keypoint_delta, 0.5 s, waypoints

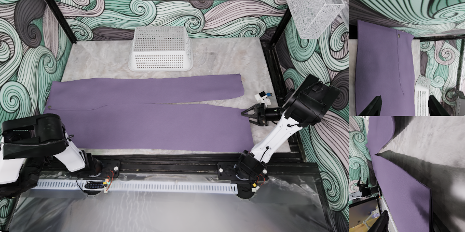R 302 822 418, -85 50 19, 49 87 -7, 49. L -533 740 279, -21 35 91, 5 -93 37, 60. Camera 862, -2 89 46, 100 2 0

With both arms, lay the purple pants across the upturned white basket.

R488490461550494598514466582 L504527496492492498508488510
